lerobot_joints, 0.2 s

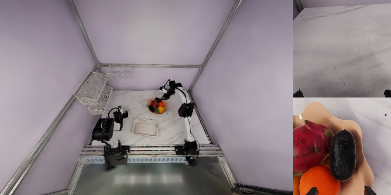R joints 8 146 150 -80 -30 -49, 512 -139 126, 13 52 -85, 88 -45 -15, 53. L joints 0 92 16 52 -7 3, 366 327 60, 90 13 -42, 10 -99 -8, 93. Camera -130 68 890, 64 -2 -77, -1 -100 2
{"right_j1.pos": 7.7, "right_j2.pos": 145.8, "right_j3.pos": 149.9, "right_j4.pos": -80.2, "right_j5.pos": -29.7, "right_j6.pos": -48.6, "right_grip.pos": 57, "left_j1.pos": 0.3, "left_j2.pos": 92.1, "left_j3.pos": 16.1, "left_j4.pos": 51.5, "left_j5.pos": -7.2, "left_j6.pos": 3.1, "left_grip.pos": 100}

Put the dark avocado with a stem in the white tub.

{"right_j1.pos": 8.9, "right_j2.pos": 144.0, "right_j3.pos": 144.3, "right_j4.pos": -75.3, "right_j5.pos": -27.0, "right_j6.pos": -46.2, "right_grip.pos": 57, "left_j1.pos": 0.3, "left_j2.pos": 92.1, "left_j3.pos": 16.1, "left_j4.pos": 51.5, "left_j5.pos": -7.2, "left_j6.pos": 3.1, "left_grip.pos": 100}
